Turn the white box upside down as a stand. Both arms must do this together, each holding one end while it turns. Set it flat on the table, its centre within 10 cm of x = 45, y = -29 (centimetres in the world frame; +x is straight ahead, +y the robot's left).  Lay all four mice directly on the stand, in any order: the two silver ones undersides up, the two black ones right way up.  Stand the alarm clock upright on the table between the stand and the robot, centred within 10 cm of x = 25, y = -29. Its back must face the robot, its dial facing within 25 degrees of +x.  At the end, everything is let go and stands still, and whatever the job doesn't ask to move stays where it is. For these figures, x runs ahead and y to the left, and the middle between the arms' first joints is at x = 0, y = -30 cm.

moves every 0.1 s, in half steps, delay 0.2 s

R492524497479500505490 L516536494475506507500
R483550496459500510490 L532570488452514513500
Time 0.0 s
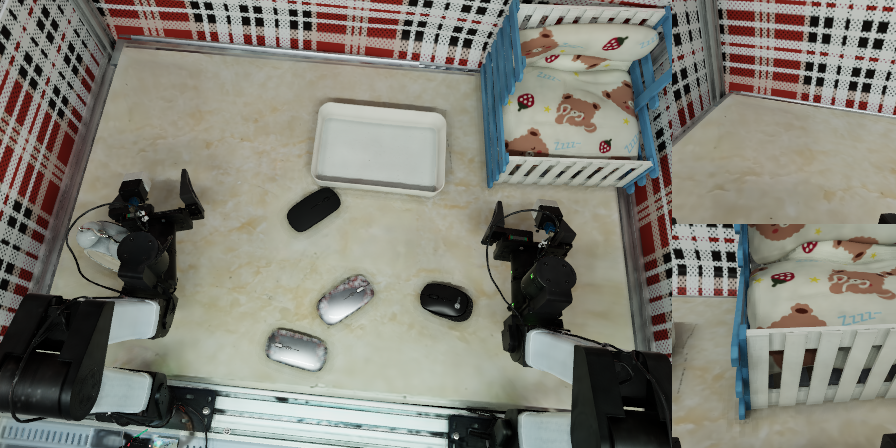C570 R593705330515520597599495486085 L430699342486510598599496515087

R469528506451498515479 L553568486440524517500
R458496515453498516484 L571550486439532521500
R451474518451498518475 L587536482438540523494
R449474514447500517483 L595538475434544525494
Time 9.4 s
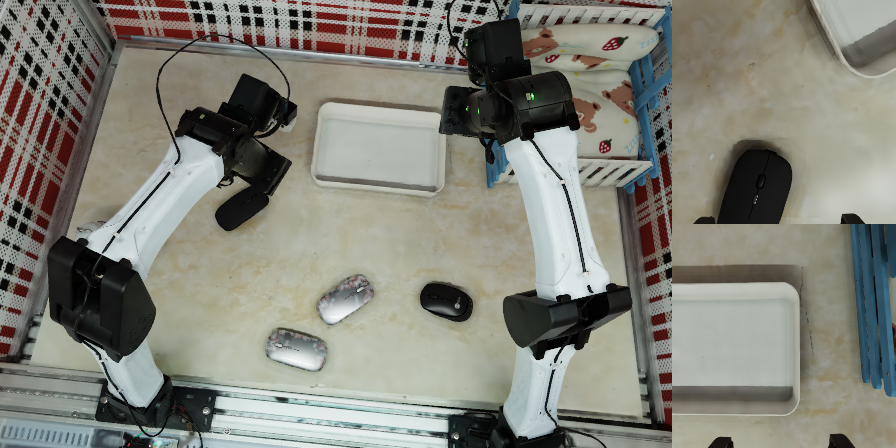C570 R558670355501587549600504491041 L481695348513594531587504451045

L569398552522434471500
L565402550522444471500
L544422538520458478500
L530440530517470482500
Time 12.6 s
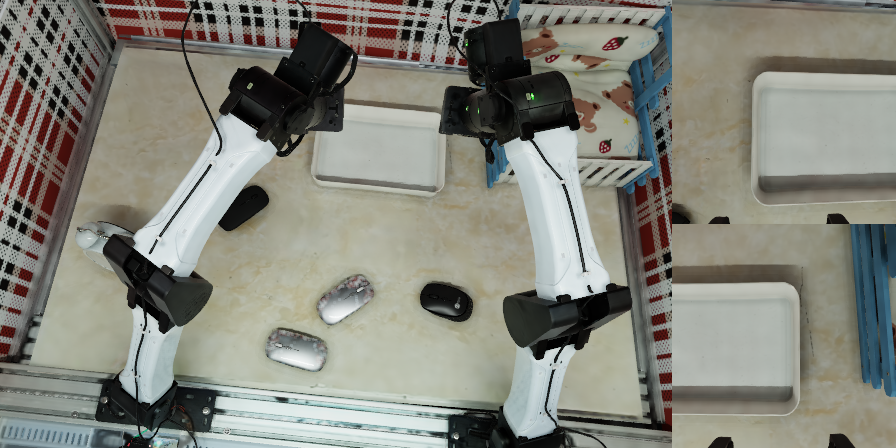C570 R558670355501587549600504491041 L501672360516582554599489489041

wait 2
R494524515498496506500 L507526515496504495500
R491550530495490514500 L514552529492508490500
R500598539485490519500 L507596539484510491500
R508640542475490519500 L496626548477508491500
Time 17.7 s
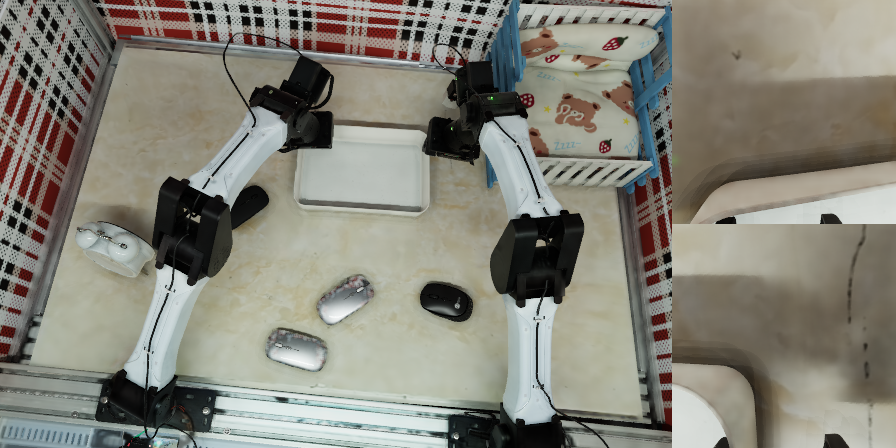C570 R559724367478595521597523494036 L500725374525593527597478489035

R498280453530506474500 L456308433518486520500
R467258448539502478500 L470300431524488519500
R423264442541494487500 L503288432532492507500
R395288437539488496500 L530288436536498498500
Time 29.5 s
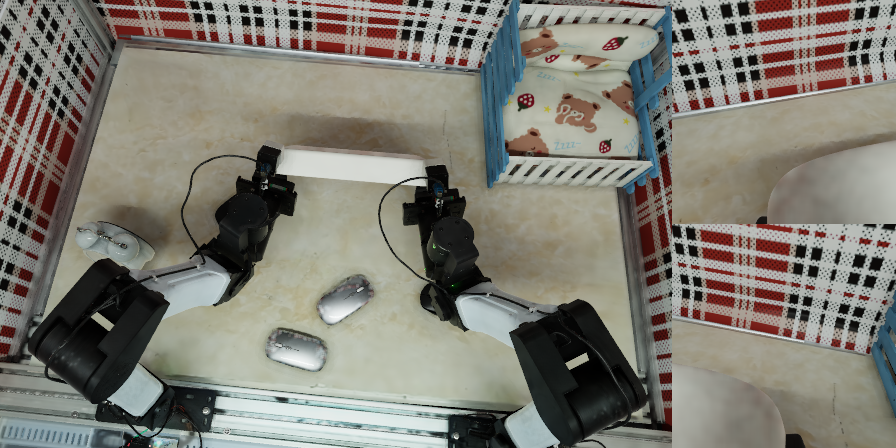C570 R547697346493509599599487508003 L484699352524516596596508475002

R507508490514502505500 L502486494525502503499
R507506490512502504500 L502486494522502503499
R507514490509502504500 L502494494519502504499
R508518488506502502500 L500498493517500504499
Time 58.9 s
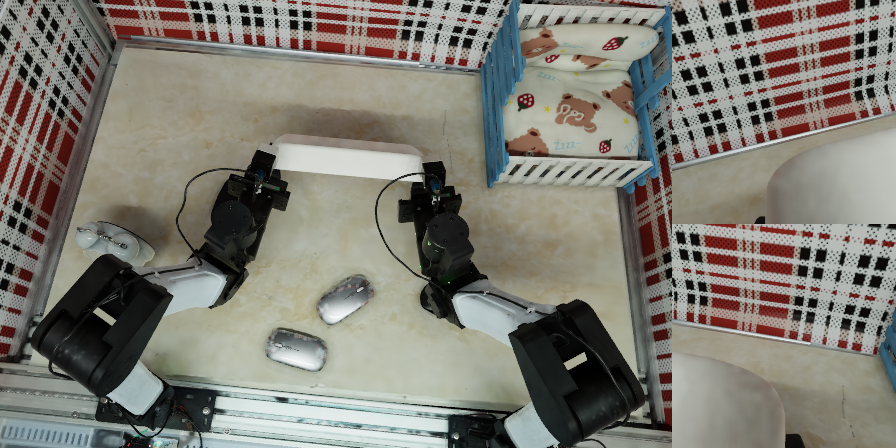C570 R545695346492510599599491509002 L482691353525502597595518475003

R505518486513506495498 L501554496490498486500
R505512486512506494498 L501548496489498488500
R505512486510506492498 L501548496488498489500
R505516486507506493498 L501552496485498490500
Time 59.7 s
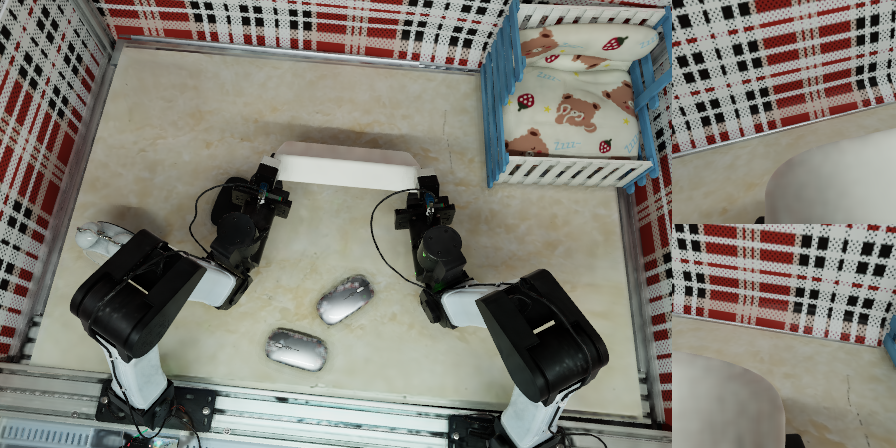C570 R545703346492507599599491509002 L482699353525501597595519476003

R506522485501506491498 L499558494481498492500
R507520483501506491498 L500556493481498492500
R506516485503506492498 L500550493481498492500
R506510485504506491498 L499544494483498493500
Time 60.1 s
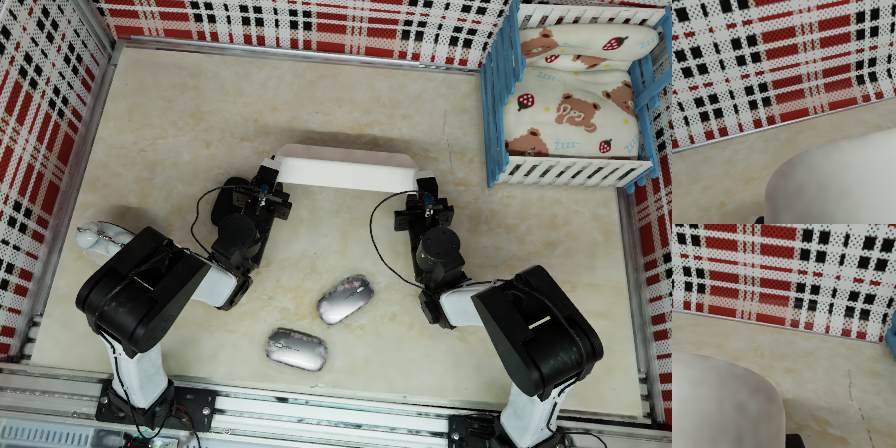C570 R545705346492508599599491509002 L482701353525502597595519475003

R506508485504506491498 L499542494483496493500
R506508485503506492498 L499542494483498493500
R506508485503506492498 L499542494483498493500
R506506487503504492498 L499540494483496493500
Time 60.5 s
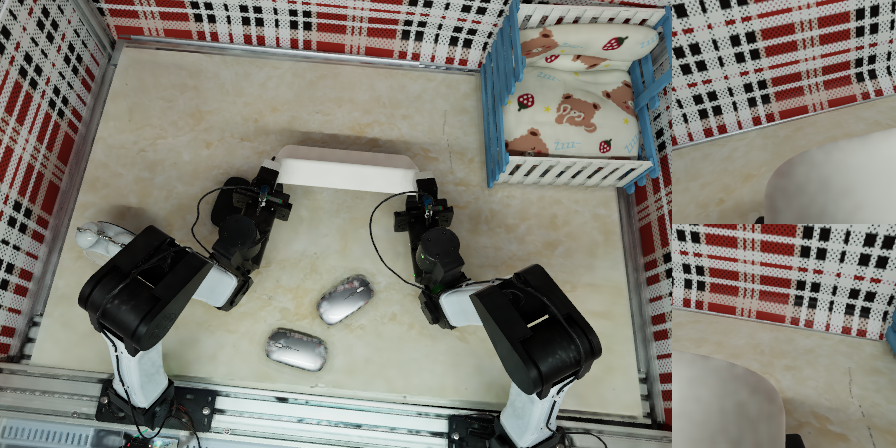C570 R545706346493509599599490508002 L482702353525502597595519475003

R505500493505502493498 L497532498486496493500
R504498498 L496522499489496495500
L494514501493498495500
L494510501495498497500
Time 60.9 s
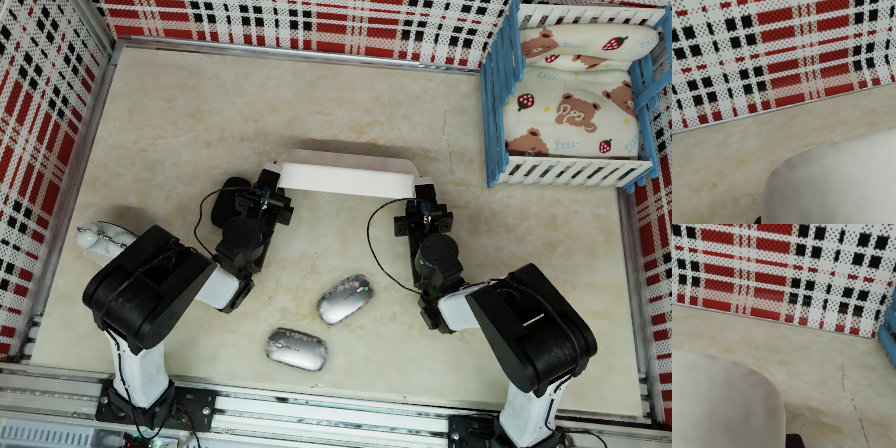C570 R545706344494507600599486507002 L482705352524507597596516475003

L497510501
R501506498 L497508501
R501506498 L497506501
R501508498 L497506501
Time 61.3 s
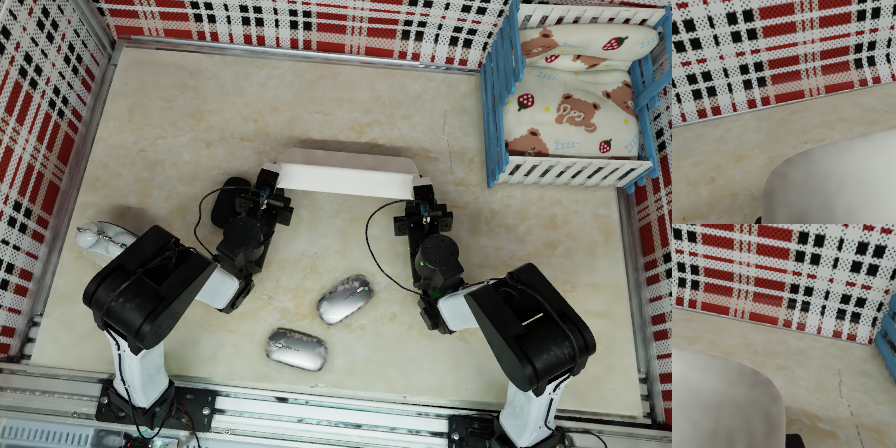C570 R545705344494506600599485506002 L482706352524507597596514475003

R503508499 L497506501
R500508500 L497506501
R500508500 L497506501
R500508500 L497504501
R500508500 L497504501
R500506500 L497504501
R500506500 L497504501
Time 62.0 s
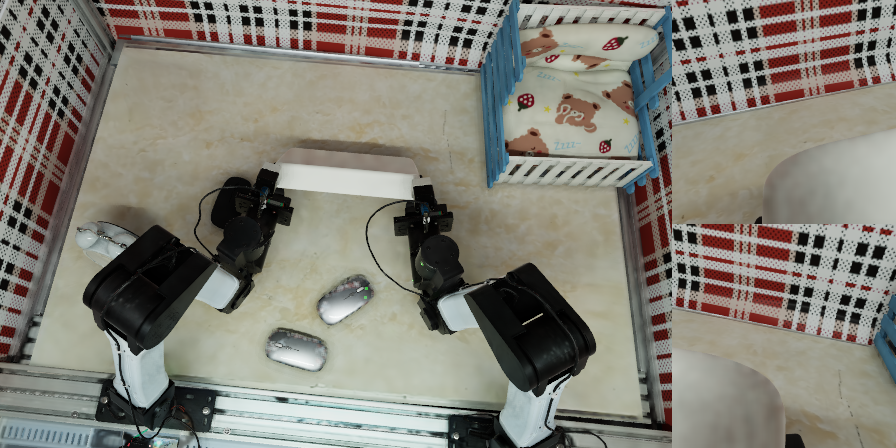C570 R545705344494506600599486506002 L482706352524508597596514475003

R500506500 L497504501
R500506500 L498504499
R500504500 L500504500
L498504499
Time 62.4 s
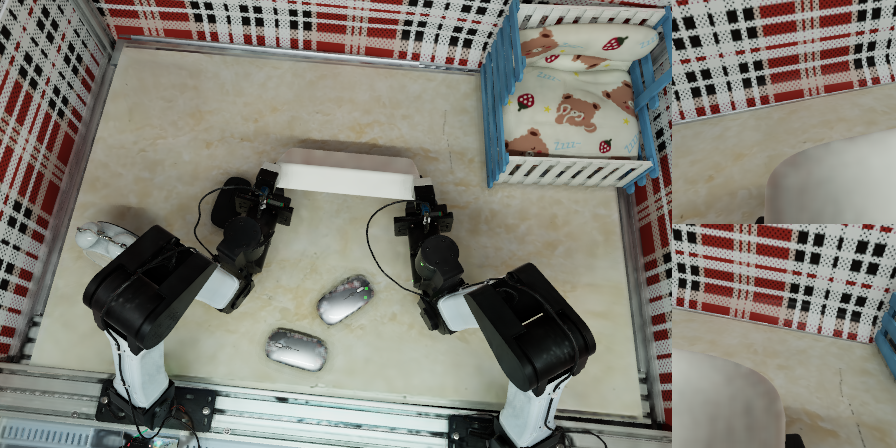C570 R545706344494506600599487506002 L482706352524507597596513475003

L498504499
L498504499
L498506499
R503500499501500498514 L497504501499500502514
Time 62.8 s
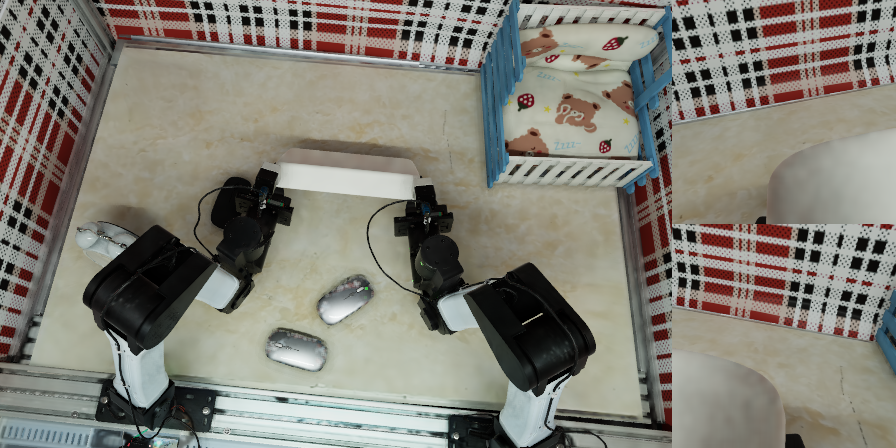C570 R545706344494507600599487506002 L482706352524507597596512475003

R503498499501502498513 L496502499501500503513
R508492491504506501511 L491492492504496501508
R512464489515512506500 L492470487512494496500
R511460474519514508500 L489470473513490495500
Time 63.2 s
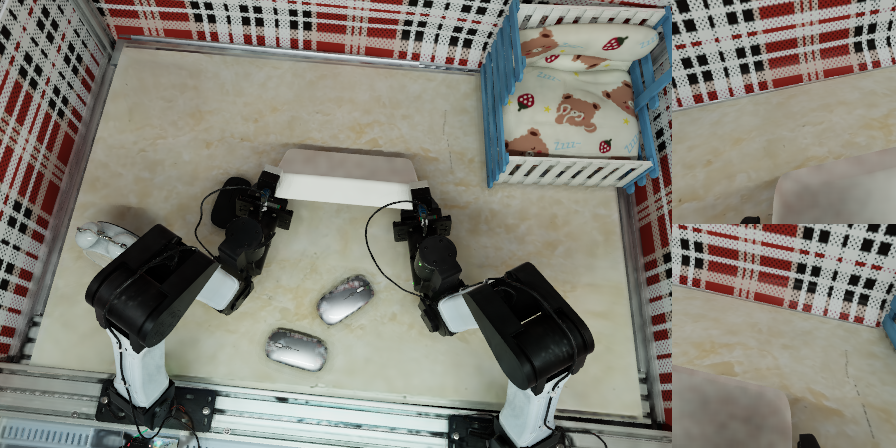C570 R545713342493515599598483510015 L481712350524514596595516474015

R507460461519516508500 L487470462515488493500
R510468451516520509500 L488476450512486494500
R512472450516522509500 L486480449510484492500
R514478449510526510500 L484488450505480493500
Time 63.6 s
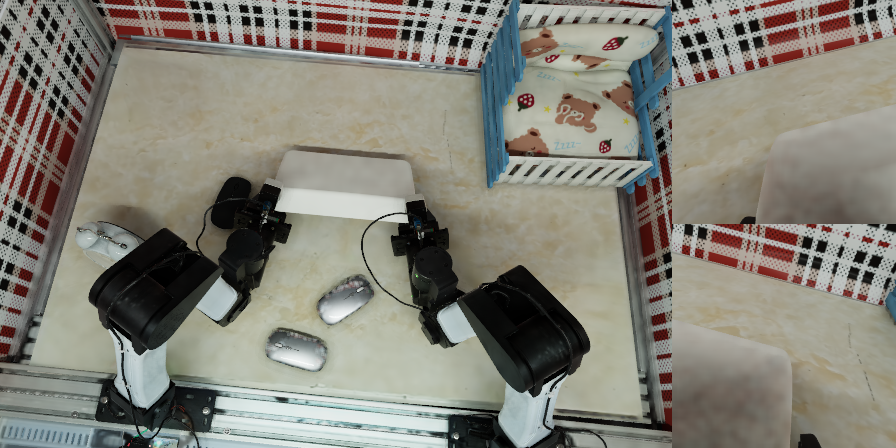C570 R544718334494521598597478510015 L480717342521520596595520475015

R515484450506528509500 L482494449499478494500
R516474470508526513500 L484480470504480491500
R517476468504528512500 L483484469498478492500
R516478463498530513500 L482486463494478491500
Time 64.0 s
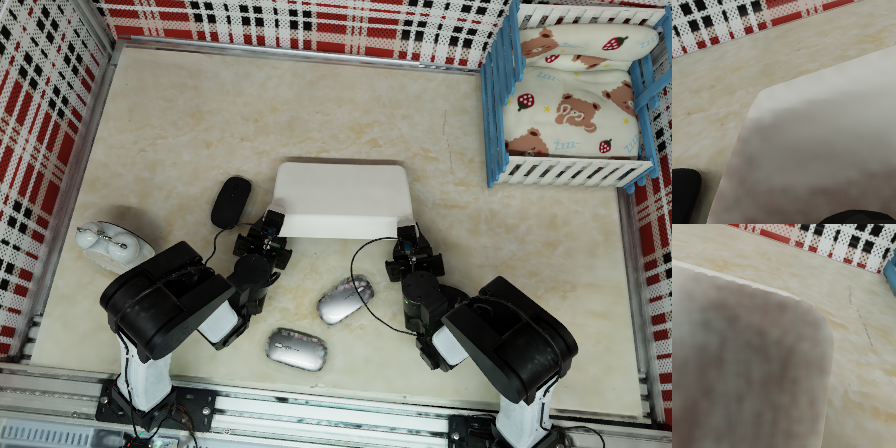C570 R545725324500529596596473508015 L478725332515529594594526477015

R510468471503526514500 L486478471498480489500
R511476466498526513500 L488486465491480492500
R515484464493528510500 L484496463486478495500
R512478472498524511500 L484498467487480498500
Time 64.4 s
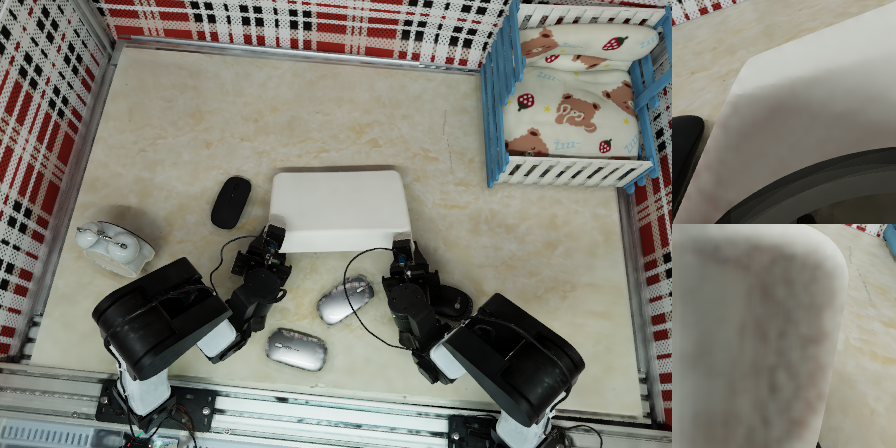C570 R545728317505537593596472506015 L477726326510535593594526480015

R512478469493524510500 L481504465482480502500
R512478472490526510500 L477510462476480503500
R508476478495524511500 L478512468478484504500
R501464484496522512500 L482506466478486504500
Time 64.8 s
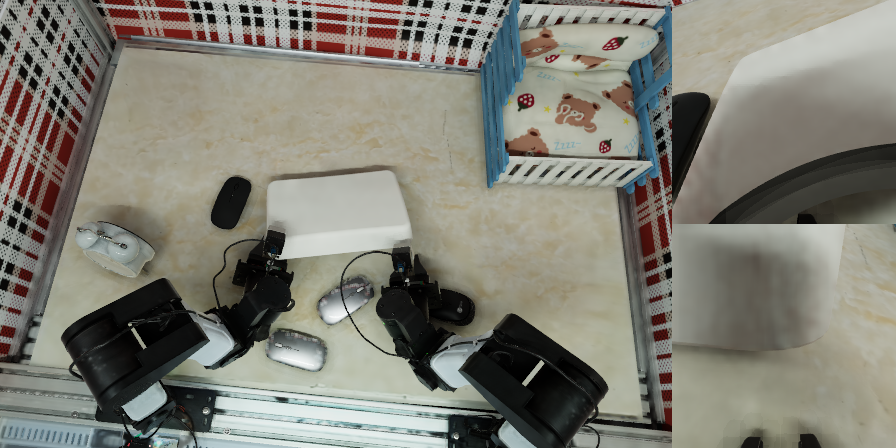C570 R545729310511548587596472503015 L477724320505542591596523484015

R496454488498522513500 L487498467478486504500
R487444494504518515500 L495486472483490500500
R479432505511516520500 L500480478489494498500
R483436515518514520500 L497486486494496498500
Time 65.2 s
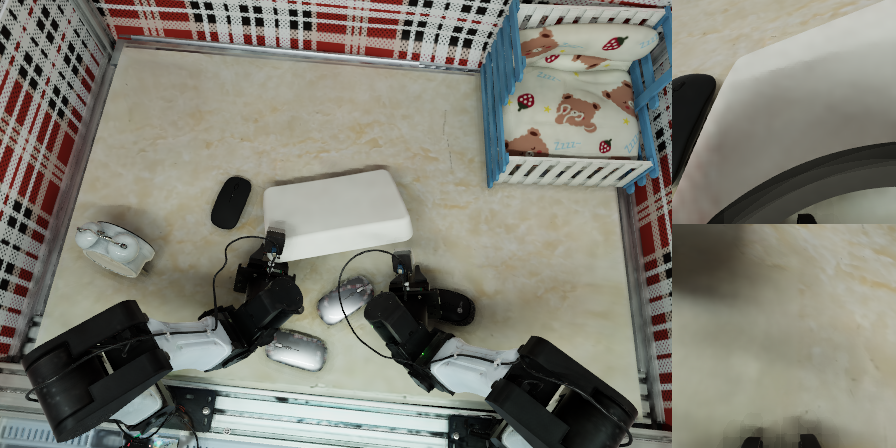C570 R545729306515555582596472502015 L478723317502548588597521486015

R487440523521512519500 L500490493
R486444524522512518500 L499490497
R485442526524510519500 L501490498
R484442527525510520500 L501490498
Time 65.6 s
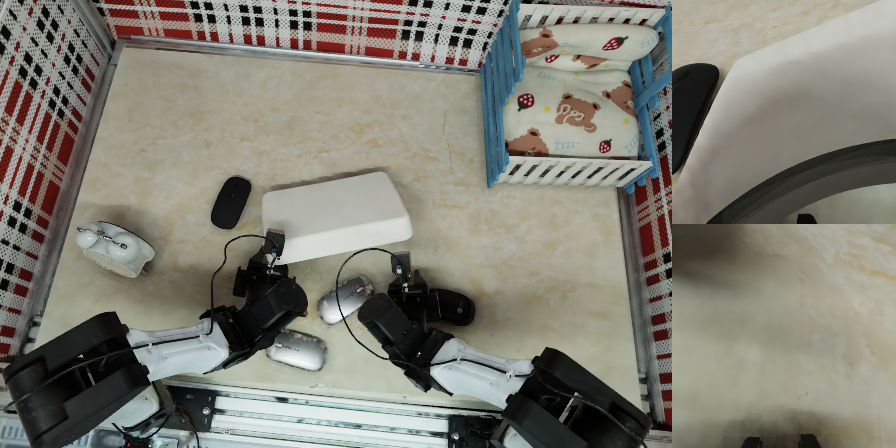C570 R545728304516557580596472501015 L477722315501550586597521487015

R482440529525510520500 L501490498
R484444527524510519500 L501492498
R487456523520508514500 L503492499
R494474513513506509500 L503494502
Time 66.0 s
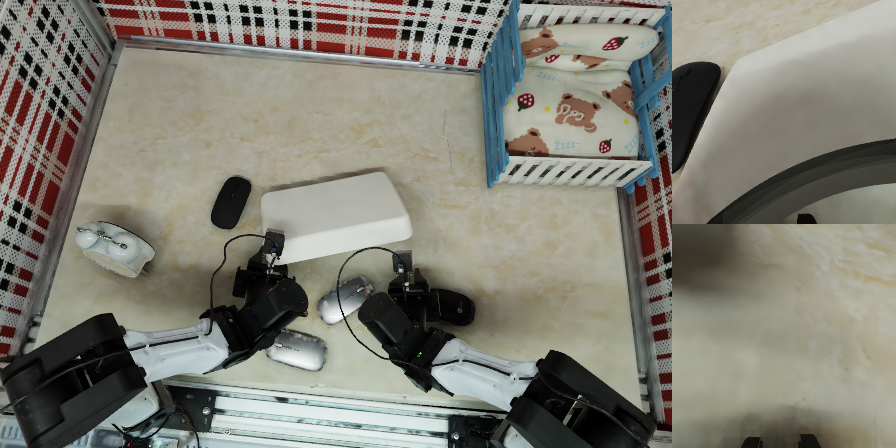C570 R543724306515554583597477497015 L477722315500551586597521487015

R499490504506502502500 L503494502
L503494502
L503494502
R499504497 L503494502
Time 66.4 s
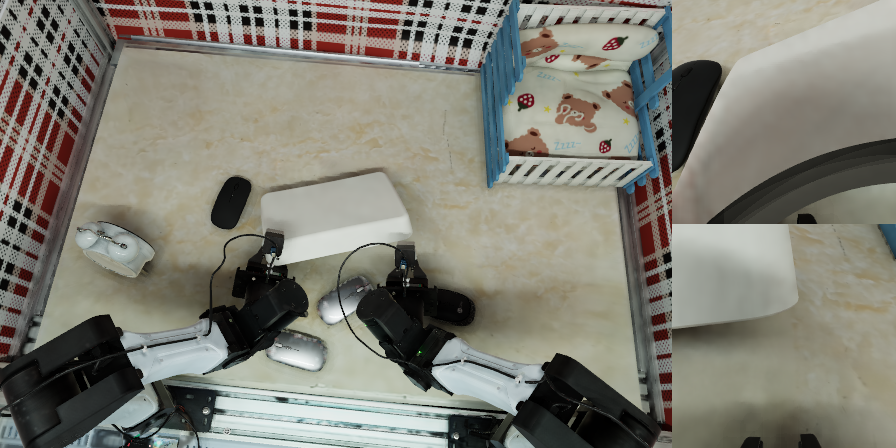C570 R542720308515549586598481493015 L477722315500551586597521487015

R499504497 L503494502
R499504497 L503494502
R501504498 L503494502
R501504498 L503496502
R501504498 L503496502
R501504498 L503496502
R501504498 L503496502
R477496509500488507500 L503496502
R451488518502478518500 L503496502
R433478527505470528500 L503496502
R424472533507466532500 L503496502
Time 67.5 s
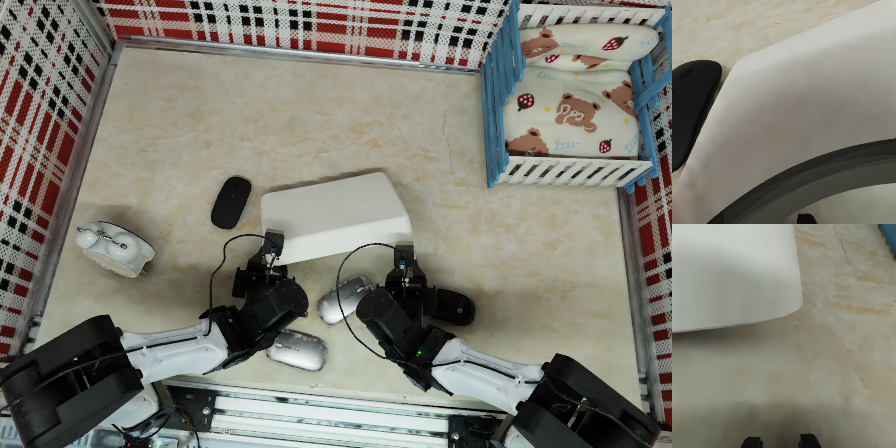C570 R540720308512549586598482497015 L477722315500551586597521487015

R430472534508468530500 L503496502
R439474536508472527500 L503496502
R453480533505480521500 L502496504
R464486531503486514500 L502496504
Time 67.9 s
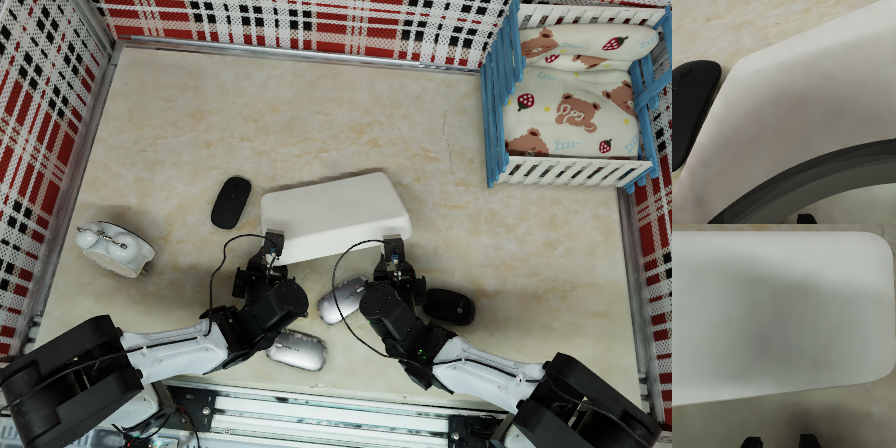C570 R531716312493547588599494511015 L477722315500551586597521487015

R474488528502490511500 L502496504
R480490525502494508500 L501496503
R486496517501496506500 L502494504504498498500
R488500514 L504490505
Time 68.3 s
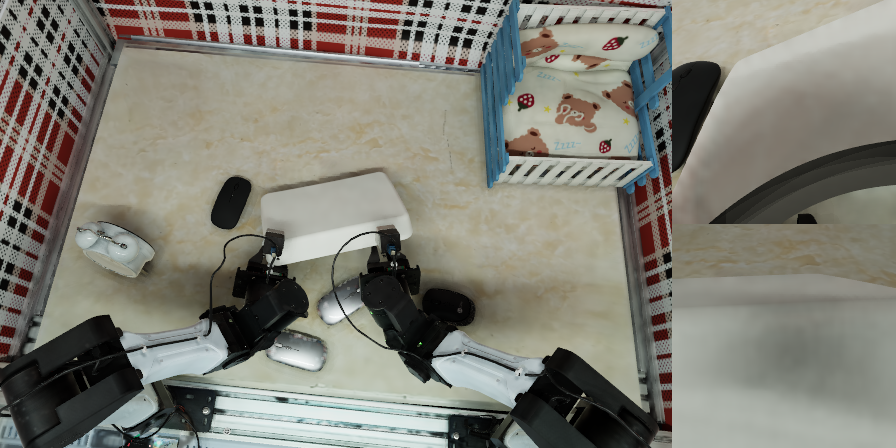C570 R528714315487545588599499515015 L477721315501551586597520487015

R492502512 L510476514515498493500
R493502510 L512462521527498489500
R492500512 L505466518533496491500
R492500512 L495478511537496496500
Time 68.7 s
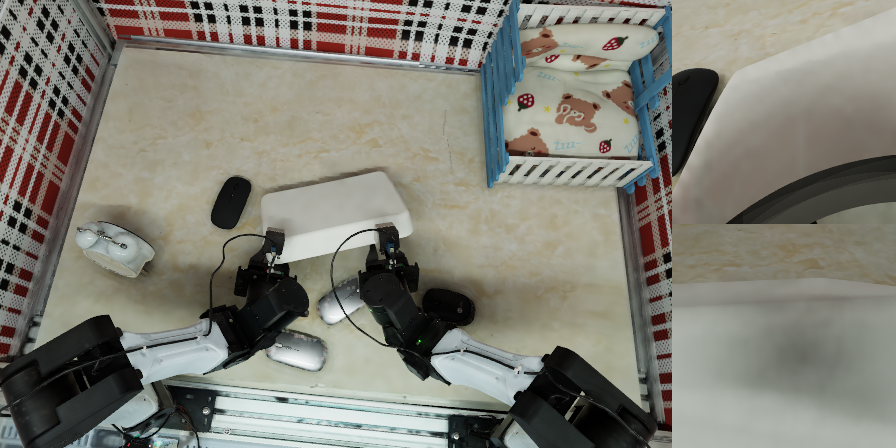C570 R527714315486545588599499516015 L479718317503547588598517488015

R493500510 L479502495528494505500
R497498505 L473512486520492509500
R498498503 L475512476512492508500
L478516468504494508500
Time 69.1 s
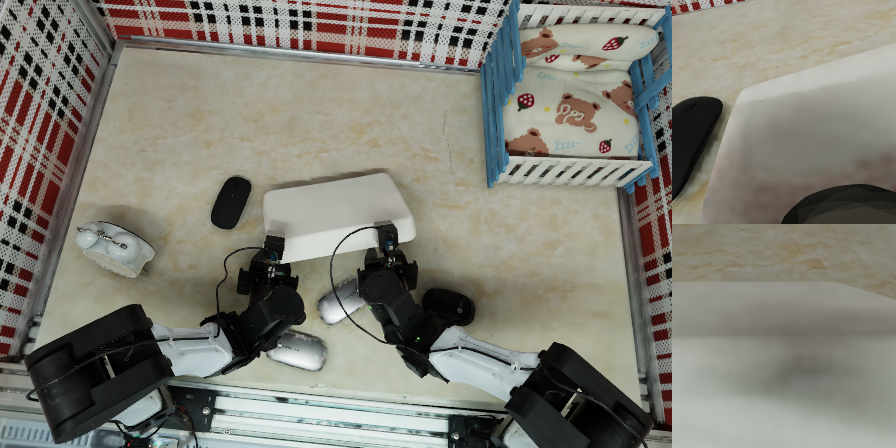C570 R526714316485545588599500517015 L479719317502535594598518491015

L483528461492494504500
L485538458480492501500
L502528462474492492500
L517510468471490482500
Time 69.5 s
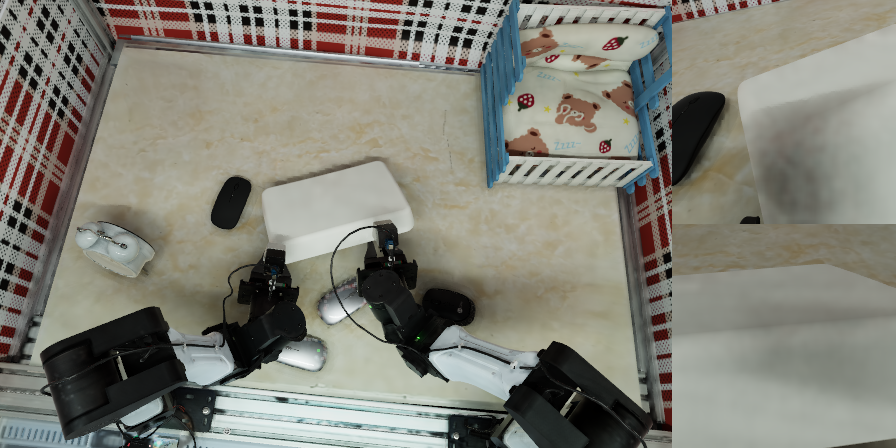C570 R526714317485545588599501517015 L480721312503535594598518490015

L513506477479492485500
L506510480480494491500
L498518482483496500500
L503508485486498500500
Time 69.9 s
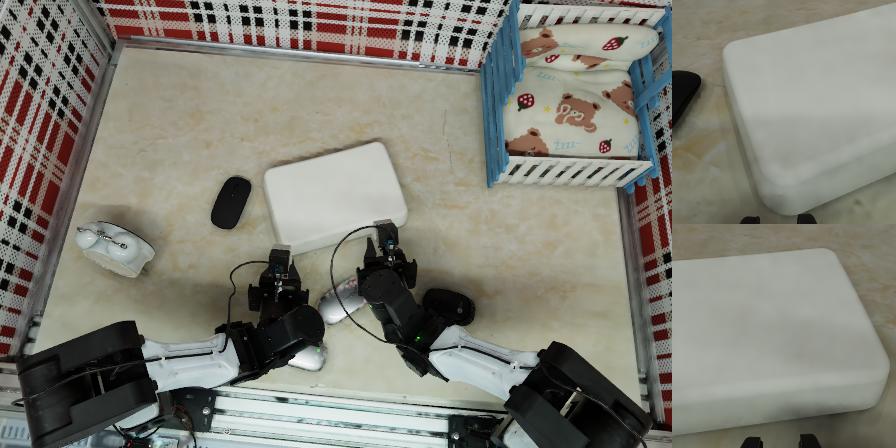C570 R526714317484544588599501517015 L485718310505542591600504493015

L510498490489500498500
L503500492491500499500
L497502493492500502500
L496502495493500503500
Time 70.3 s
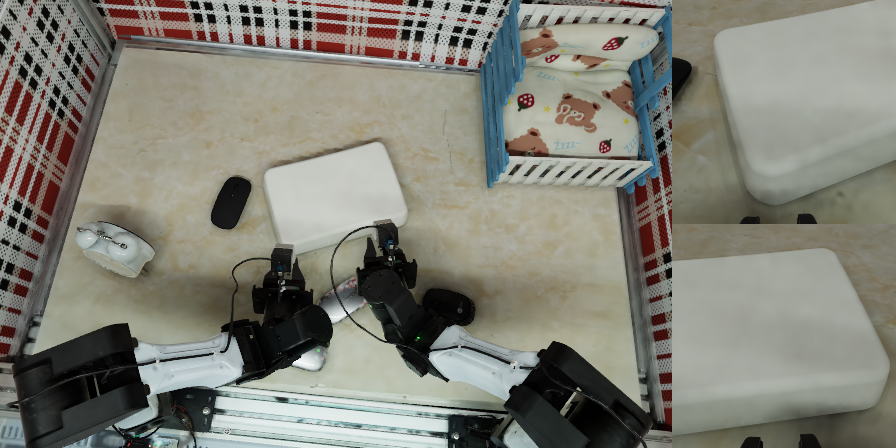C570 R526714317484544588599501517015 L488717309506545589600500493015

L497496498
L497496498
L496496499496500502500
L490498500
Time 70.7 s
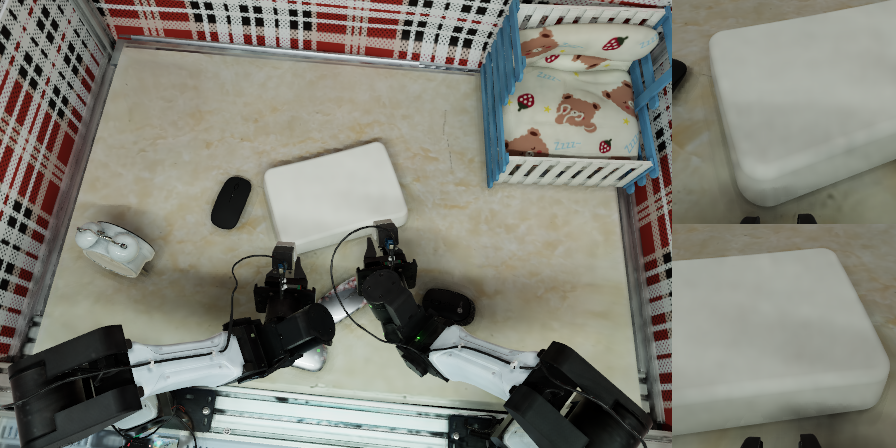C570 R526714317484544588599501517015 L489715309507546589600499493015

L490502500
L491504499
L489506498497500505500
L489508498497500505500
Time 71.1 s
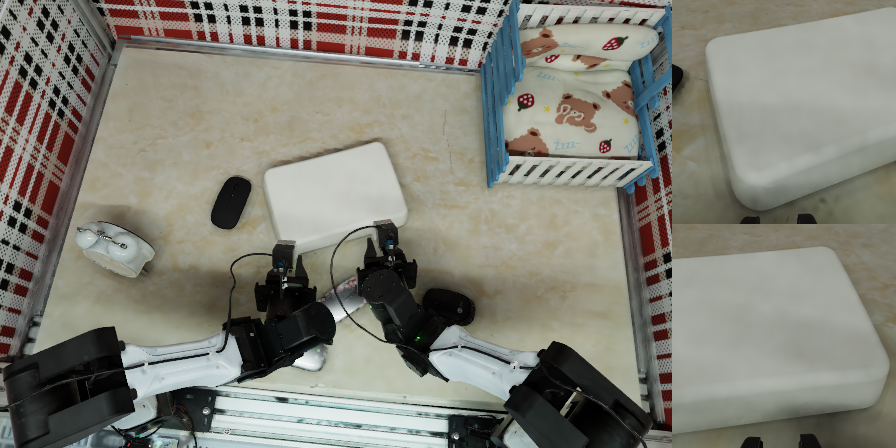C570 R526714317484545588599501517015 L490714309508546589600497493015

L489508498497500505500
L489508498497500505500
L491508499
L491506499
L494504498
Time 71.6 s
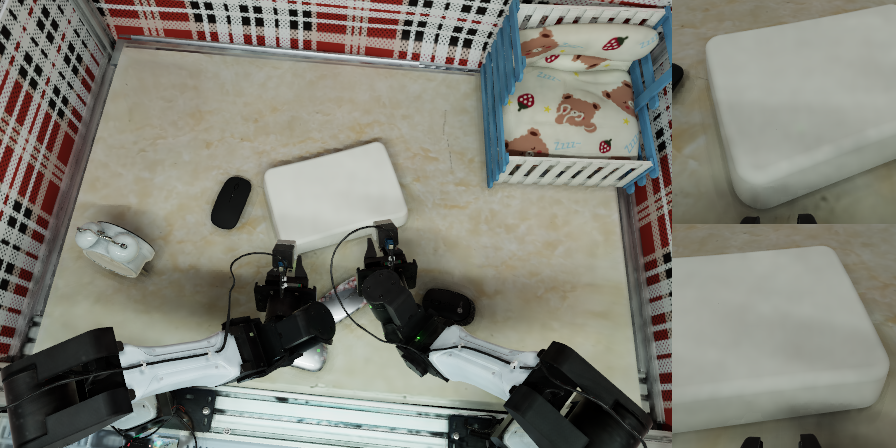C570 R526714317485545588599501517015 L489714309507547588600498493015

L497504498
L497504498
L497504498
L498504499
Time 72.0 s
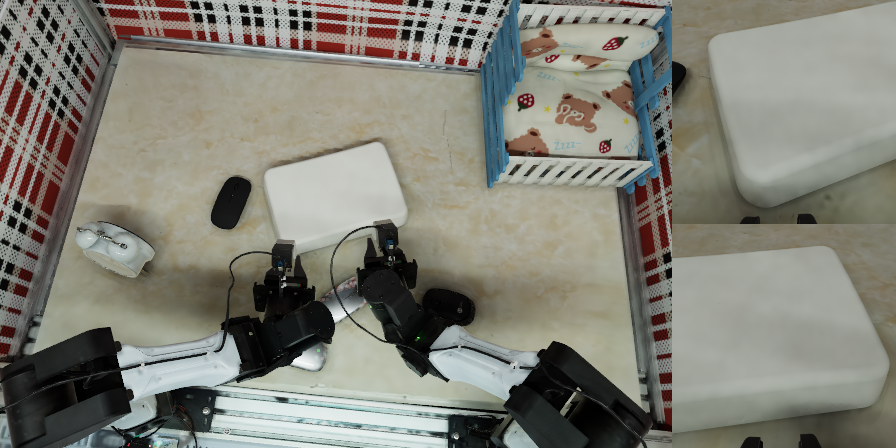C570 R526714317485545588599501517015 L489715309507547588600499493015

hold
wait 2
R511512484480494494513 L498502499501500503500
R523524467457486488513 L498504499499502504500
R532494461449482494529 L495518489489508516500
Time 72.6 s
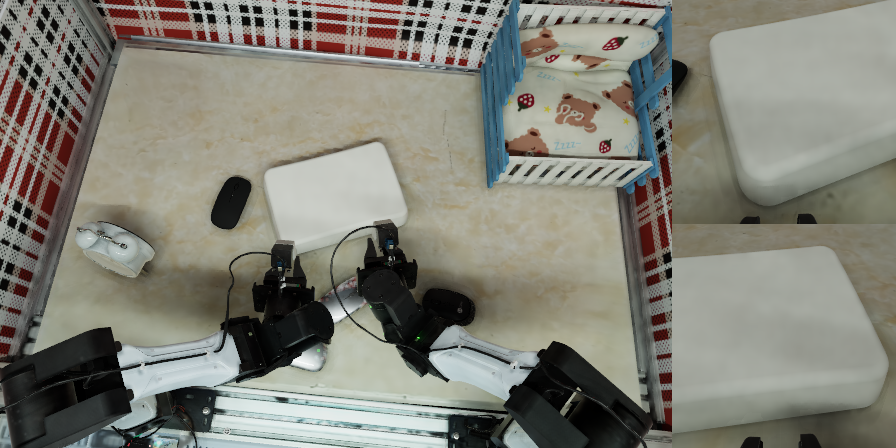C570 R528716316486549586599499517024 L489715309507547588600499493015

R531456463446482504523 L492530480480514530500
R531430458443482516534 L501532464463530547519
R531426451438480520523 L515522454450542555519
R536420440432480528527 L533502445438554559531
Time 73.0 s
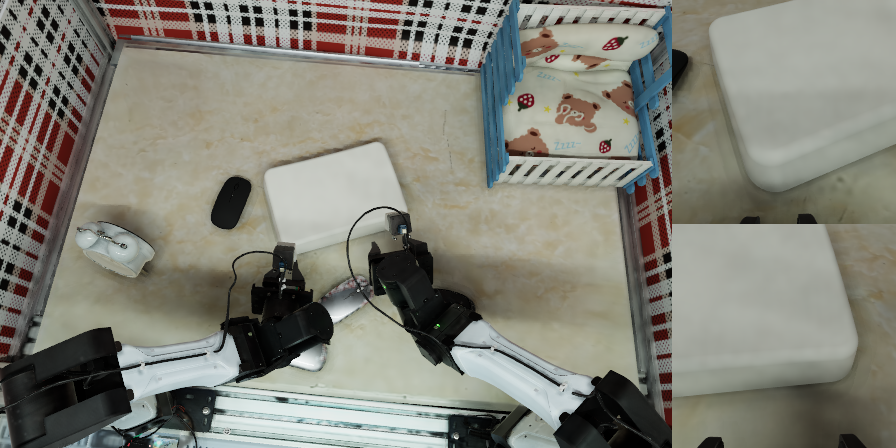C570 R534708315482563576598503520060 L487719306505555583599510488023

R536414430427480535515 L539492437428560559521
R542396439433484544508 L538488427419566561532
R542378449440488551500 L531490419412568561521
R537388467461492546500 L528496417407568557517
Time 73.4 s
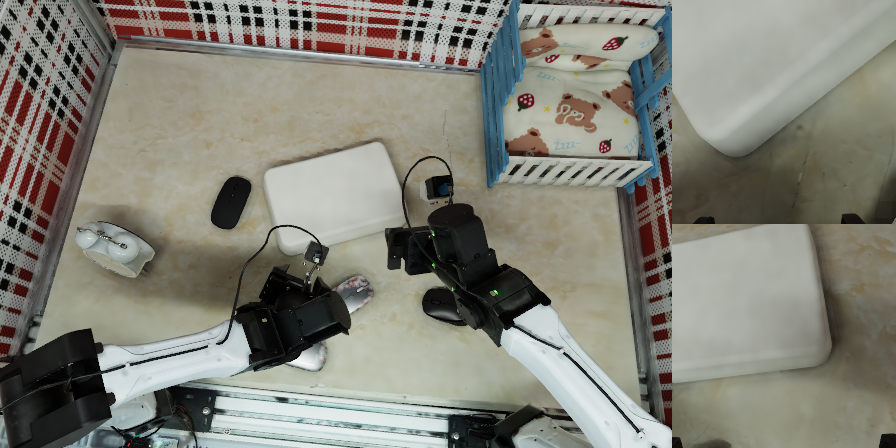C570 R543689315470576558596524518085 L496714301510577562588522458063

R530406482475494536500 L526494413405566554507
R506456480481492524500 L531488427412558539500
R494484481484490516500 L538482438422550529500
R485496480489490512500 L530488460441534518500
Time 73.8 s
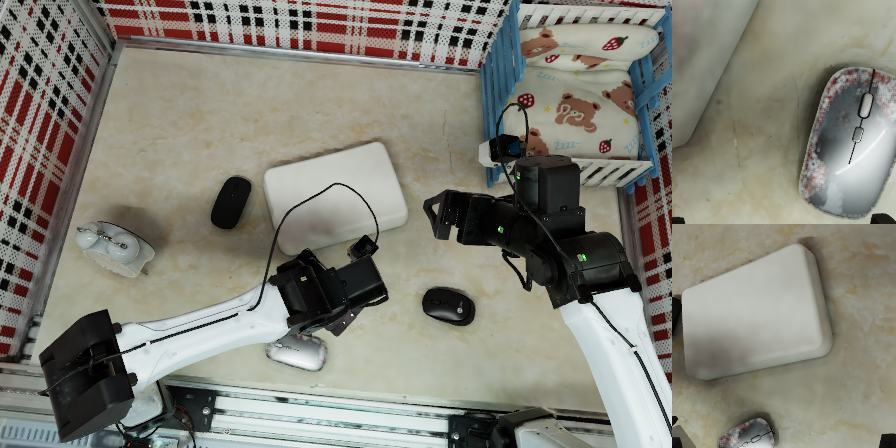C570 R553671317459575552590542510086 L506710294505597525566516427080

R484496484494490508500 L527492475459524510500
R486490488500492507500 L508500478474514509500
R487488491500492507500 L500500483483508508500
R487488491500492507500 L493502485488506506500
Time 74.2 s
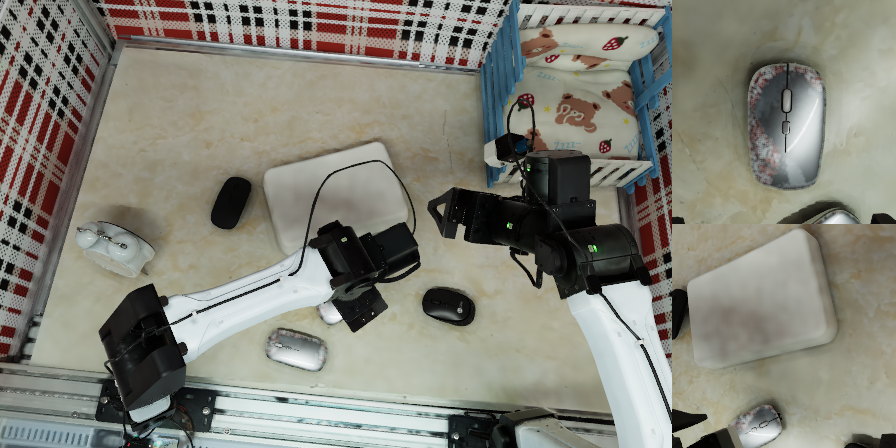C570 R552672315457576548589545509086 L513708291502600503556502417080

R487488491501492506500 L497502491492504504500
R489488495501494506500 L499504494493504503500
R492490497 L501504496493502503500
R494492498 L501502496
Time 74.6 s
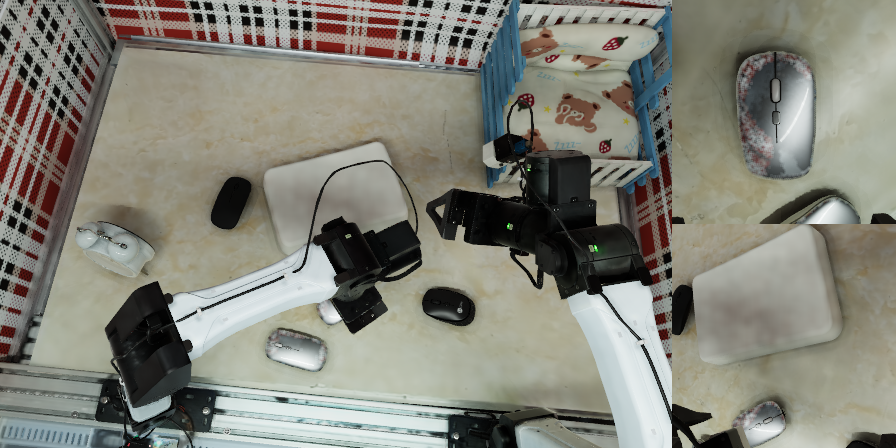C570 R551671315454576547588546511086 L512707290501600501554501416080

R498496499
hold
hold
hold
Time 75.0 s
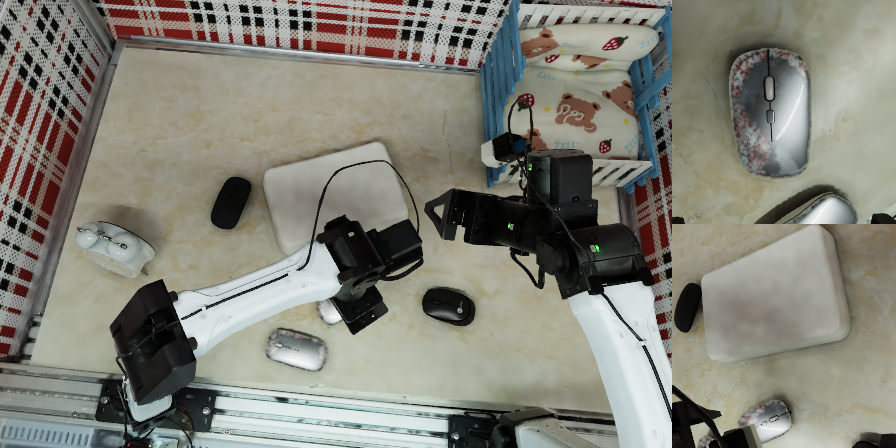C570 R551670314453575546587548512086 L512708290500600499554499416080

hold
L519522522503494495500
L537542542507488490500
L539574546507488490500
L538596543506488492500
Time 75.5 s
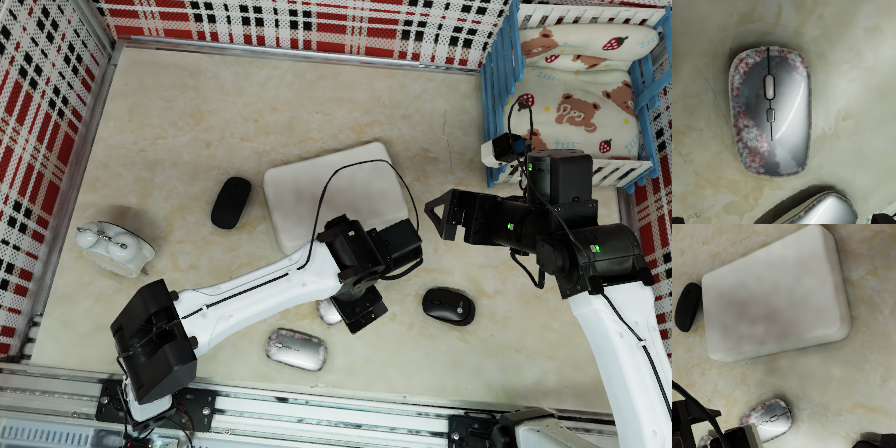C570 R551670314453575546587548512086 L513710291500600499555499416080

L519598522503492495500
L503596507500494500500
L496572499499496502500
L498548499
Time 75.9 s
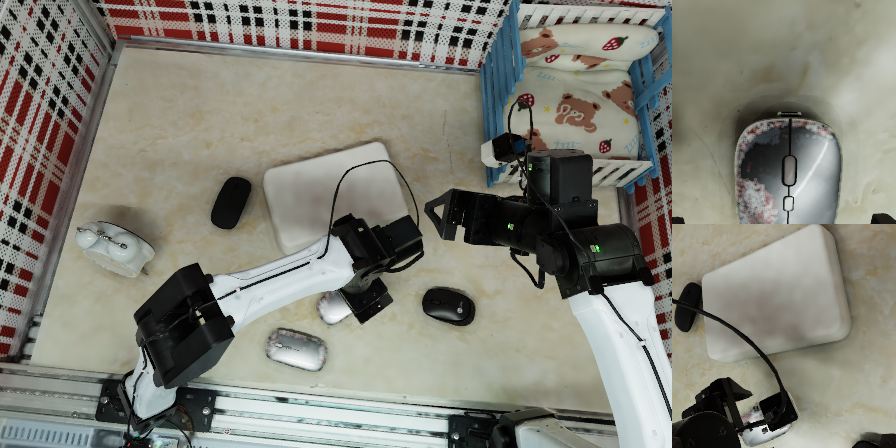C570 R551670314453575546587548512086 L515725295500600498557499418080

L502526501
L500516500
L500510500
L498510499
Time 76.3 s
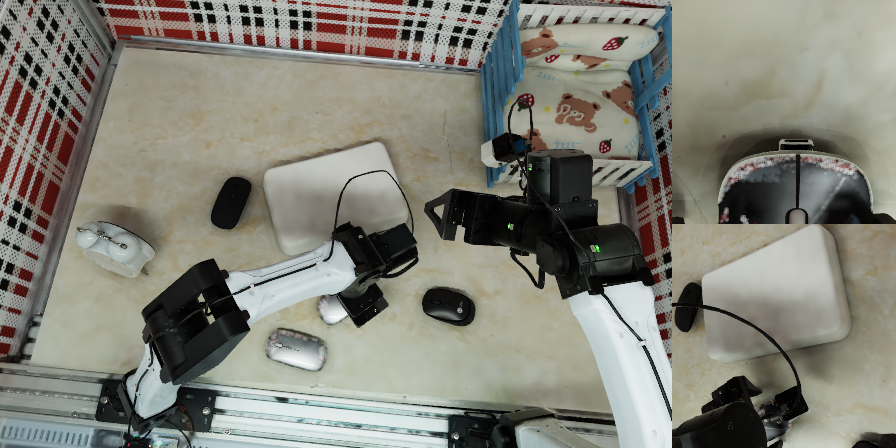C570 R551670314453575546587548512086 L515729295500600498557499418080

L497506498
hold
hold
hold
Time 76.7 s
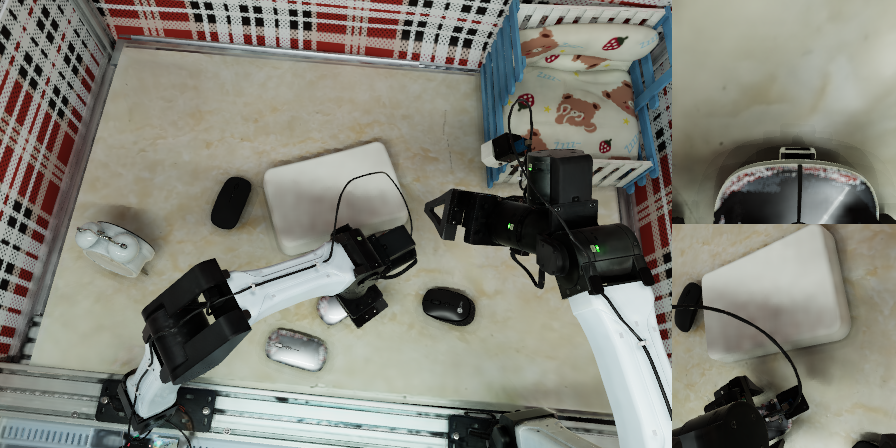C570 R551670314453575546587548512086 L515731295500600499558499419080

hold
L498498499499500502460
L498498499499500502460
L500498500499500502460
